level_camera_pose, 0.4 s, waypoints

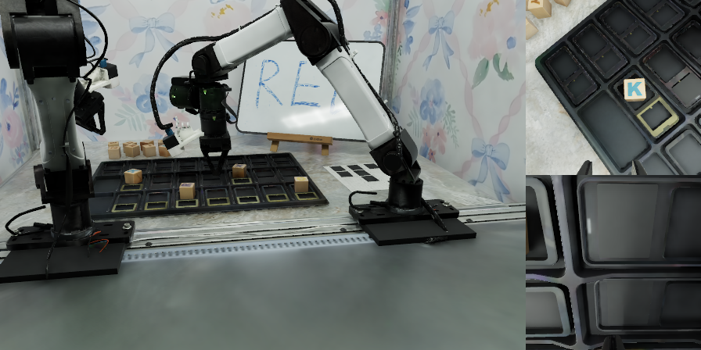R -111 329 1000, 0 100 0, -16 0 99, 1. L -363 218 959, 20 79 58, 85 15 -50, 27. Camera 373, 0 32 95, 100 0 0
R472582500500600500484500599001 L409555490520579558585515450027

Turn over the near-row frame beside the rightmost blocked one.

R473577498498600497483502598002
